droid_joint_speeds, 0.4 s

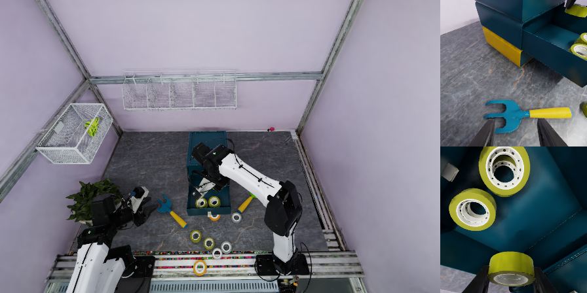R joints 46 107 101 -76 6 -89, 282 -43 170, 17 3 -98, 71 69 15, 47. L joints 11 32 22 -33 43 33, 209 221 146, 64 -58 -50, -68 -74 0, 45. Camera -115 -65 899, 64 0 -77, -1 -100 -1

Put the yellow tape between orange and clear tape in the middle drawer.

[-0.03, 0.01, -0.23, 0.22, -0.01, -0.02, 0.99, 0.00, 0.00, 0.00, 0.00, 0.00, 0.00, 0.50]
